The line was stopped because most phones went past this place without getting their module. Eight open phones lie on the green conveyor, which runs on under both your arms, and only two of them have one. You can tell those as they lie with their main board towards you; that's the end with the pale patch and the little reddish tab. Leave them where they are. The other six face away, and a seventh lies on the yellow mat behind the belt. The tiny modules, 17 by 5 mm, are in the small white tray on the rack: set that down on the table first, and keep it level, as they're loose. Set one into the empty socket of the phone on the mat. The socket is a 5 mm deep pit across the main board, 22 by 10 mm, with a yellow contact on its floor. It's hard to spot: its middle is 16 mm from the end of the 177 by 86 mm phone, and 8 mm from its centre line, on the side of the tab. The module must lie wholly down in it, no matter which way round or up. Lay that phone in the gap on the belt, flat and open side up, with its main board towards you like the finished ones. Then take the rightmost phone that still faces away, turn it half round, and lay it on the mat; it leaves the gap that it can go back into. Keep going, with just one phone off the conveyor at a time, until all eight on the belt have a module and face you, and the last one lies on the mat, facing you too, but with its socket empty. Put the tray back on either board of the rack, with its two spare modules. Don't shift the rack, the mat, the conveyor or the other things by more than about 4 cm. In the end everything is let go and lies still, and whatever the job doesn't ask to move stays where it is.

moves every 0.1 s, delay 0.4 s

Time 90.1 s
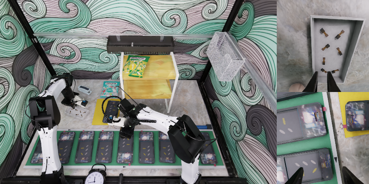C550 R479708349464593509522499597072 L391719397499600496468496405016

R593499510503571499500
R595500507503572499500
R598502502502572498500
R600504497500571497505
R601504494500571497505
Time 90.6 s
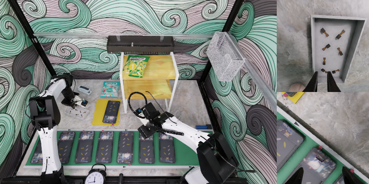C550 R510706352480592534582497556072 L391719397499600496468496405016

R600504488500570496500
R598503483500569496500
R596503479499569495500
R595502478499568495500
R585499480499562495500
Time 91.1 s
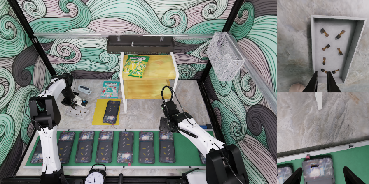C550 R541705355510592539598497482076 L391719397499600496468496405016

R575497481500556494500
R552496484499540494500
R534497485498527494500
R519498486497515495500
R512498488497509495500
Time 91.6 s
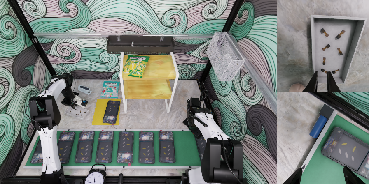C550 R580707351536592513544496410076 L391719397499600496468496405016

R510498490497506495500
R510498491497505495500
R510498491497504495500
R510498491497504495500
R509498492497504495500
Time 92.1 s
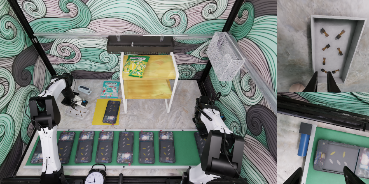C550 R588707350538592504520497402076 L391719397499600496468496405016

R506499494498502496500
R503499497498501498500
R502500499
hold
hold
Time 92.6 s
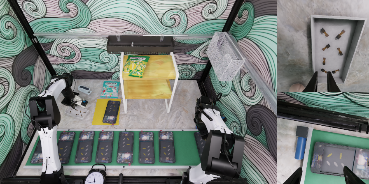C550 R590706348541591502516494401076 L391719397499600496468496405016

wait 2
L499506498500501500500
L498511497500503500500
L498514499
L499512504503503500500
L499506507504502500500
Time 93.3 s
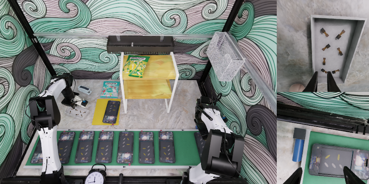C550 R591706347543590500515493401076 L391720397499600496468496405016

L499502507503501500500
L499498507503501500500
L499498506503501500500
L499498506503501500500
L499498506503501500500
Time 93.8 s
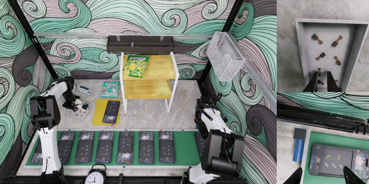C550 R591706347543590500515493401076 L391725395499600494467494406016

L499498504
L500498503
L500500501
L500502501
L500503500
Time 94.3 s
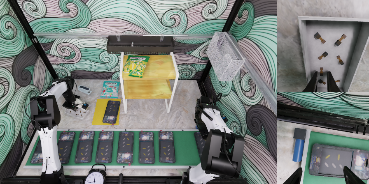C550 R591706347543590500515493401076 L391725396499600496466496406016

L500504499
L500504498
L500503498
L500502498
L500502498
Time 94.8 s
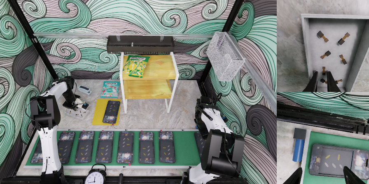C550 R591706347543590500515493401076 L391725397499600497466497406016

L500501498
hold
hold
hold
L500501499
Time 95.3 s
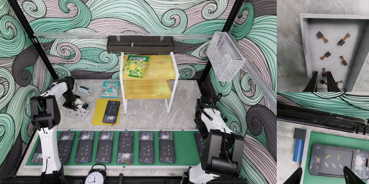C550 R591706347543590500515493401076 L391726397499600497466497406016

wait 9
L500501500500500500495
L500501500500500500495
L500501500500500500495
L500501500500500500495
L500501500500500500495
L500501500500500500495
L500501499499500500495
hold
hold
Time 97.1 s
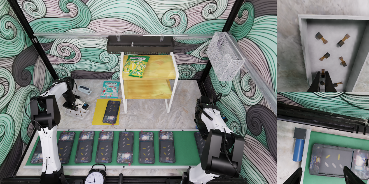C550 R591706347543590500515493401076 L391726397499600497466497406006

hold
L500501499499500500508
hold
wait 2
L500493499
L500486499
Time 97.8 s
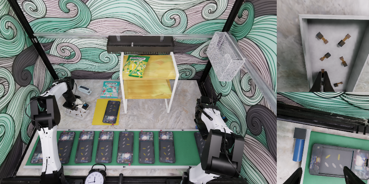C550 R591706347543590500515493401076 L391726397499600497466497406004

L500473499
L500461501
L511458500503498500500
L522461494503497500500
L545469484502495500500
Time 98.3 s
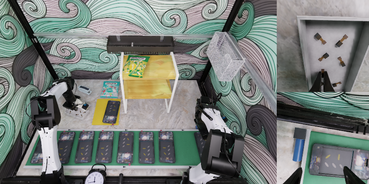C550 R591706347543590500515493401076 L391726396499600495466495406004

L566469480504492500500
L581470478506490500500
L585472480509487499500
L583476483510485498500
L581479484510483497500
